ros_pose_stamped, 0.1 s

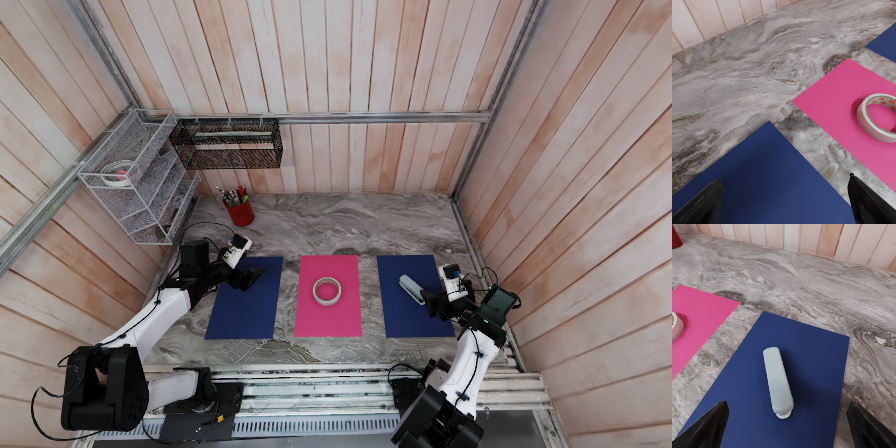R 239 -347 140, 82 29 -50, 35 -93 3, 89. L 335 201 142, 61 -56 -55, -67 -74 1, 89. Camera -135 -60 890, 64 0 -77, -2 -100 -1
right_pose: {position: {x: 0.2387, y: -0.3471, z: 0.1404}, orientation: {x: -0.850, y: -0.164, z: -0.495, w: 0.076}}
right_gripper: {position: 0.0889}
left_pose: {position: {x: 0.3348, y: 0.2007, z: 0.1422}, orientation: {x: 0.822, y: -0.317, z: 0.440, w: 0.174}}
left_gripper: {position: 0.0893}

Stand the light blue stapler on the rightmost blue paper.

right_pose: {position: {x: 0.2397, y: -0.3500, z: 0.1404}, orientation: {x: -0.857, y: -0.145, z: -0.488, w: 0.082}}
right_gripper: {position: 0.0897}
left_pose: {position: {x: 0.3348, y: 0.2007, z: 0.1421}, orientation: {x: 0.823, y: -0.316, z: 0.439, w: 0.174}}
left_gripper: {position: 0.0901}
